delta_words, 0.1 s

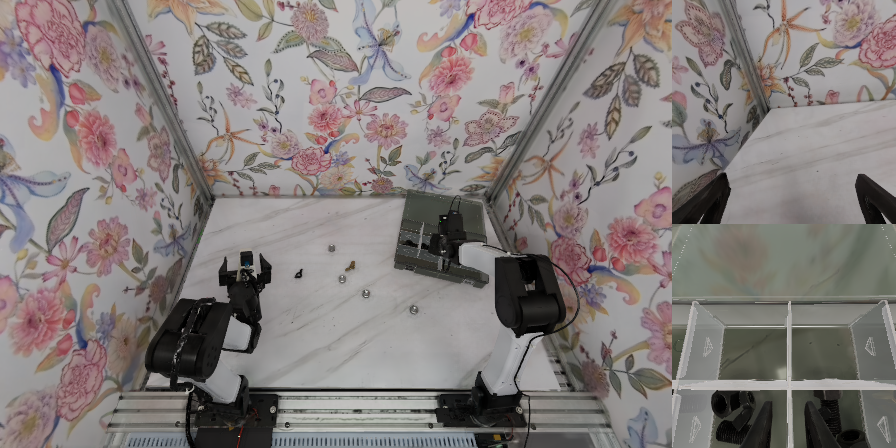R 360 833 604, 19 76 62, 96 -1 -28, 24. L -272 747 488, -29 5 96, 94 23 27, 95. Camera 890, 0 77 64, 100 0 0

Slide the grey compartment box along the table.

R up 6 away 2 tipaway 1 close 1 L right 0 tipaway 0
